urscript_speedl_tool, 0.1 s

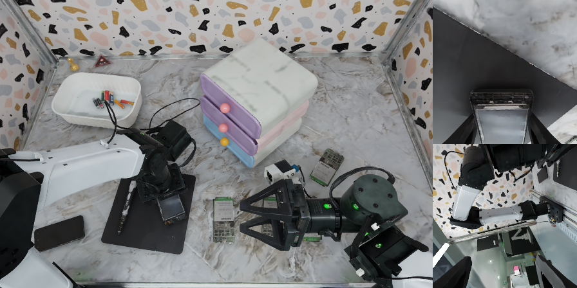R 46 471 126, -100 4 -1, 4 97 -25, 71. L -138 680 242, 1 100 2, 93 -1 37, 56. Camera 697, -1 87 50, 100 2 0

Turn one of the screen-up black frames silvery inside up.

speedl(in_tool([0.000, 0.000, 0.000, 0.00, 0.00, 0.00]), a=5) # right
rq_move(50) # right
speedl(in_tool([0.000, 0.000, 0.000, 0.00, 0.00, 0.00]), a=5) # left
rq_move(211) # left
